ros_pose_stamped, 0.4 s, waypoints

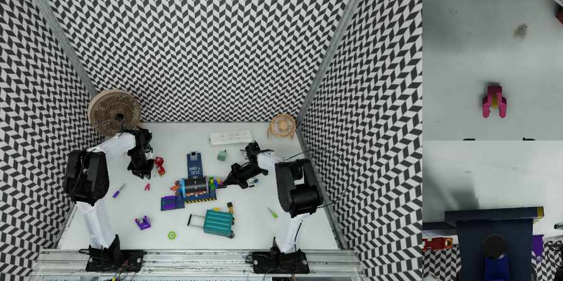R 298 -117 71, -10 76 -64, -99 -12 2, 0. L 329 256 67, -17 1 -99, -6 -100 0, 28. Camera -114 -60 871, 64 1 -77, 1 -100 -1
right_pose: {position: {x: 0.2984, y: -0.1165, z: 0.0713}, orientation: {x: -0.674, y: 0.606, z: 0.322, w: 0.274}}
right_gripper: {position: 0.0000}
left_pose: {position: {x: 0.3294, y: 0.2562, z: 0.0674}, orientation: {x: -0.996, y: 0.031, z: 0.085, w: 0.003}}
left_gripper: {position: 0.0276}

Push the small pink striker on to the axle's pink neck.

right_pose: {position: {x: 0.2963, y: -0.1065, z: 0.0613}, orientation: {x: -0.678, y: 0.606, z: 0.320, w: 0.265}}
left_pose: {position: {x: 0.3296, y: 0.2559, z: 0.0673}, orientation: {x: -0.996, y: 0.032, z: 0.085, w: 0.001}}
left_gripper: {position: 0.0280}
